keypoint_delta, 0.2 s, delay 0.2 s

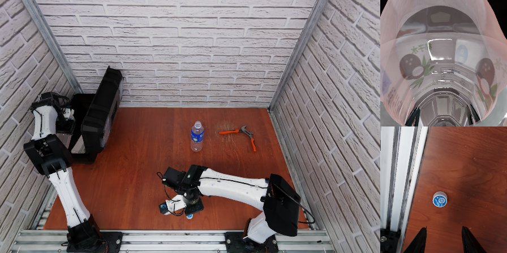R 10 798 242, -4 100 -3, -35 2 94, 45. L -621 796 598, -26 95 15, 97 26 5, 60. Camera 893, 1 78 63, 100 -2 0

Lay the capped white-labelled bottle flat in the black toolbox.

R496521492520500503504500506 L506537499500500459521512464
